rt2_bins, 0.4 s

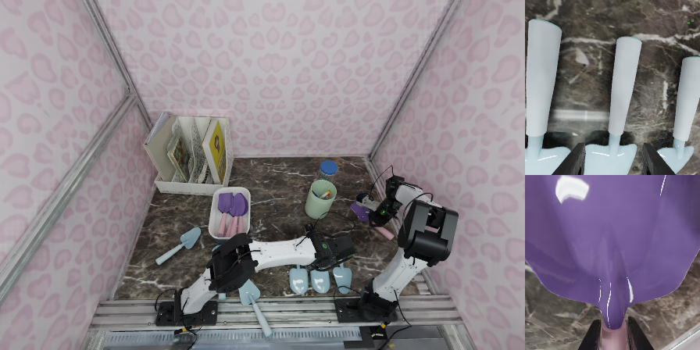R 314 -433 42, 2 3 -100, 59 -81 -1, 19. L 159 -155 69, 28 -19 -94, 15 -96 24, 47. Camera -119 60 894, 64 -2 -77, -2 -100 1

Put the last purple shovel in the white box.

0 114 153 142 145 120 101 255 113 152 129 134 141 136 118
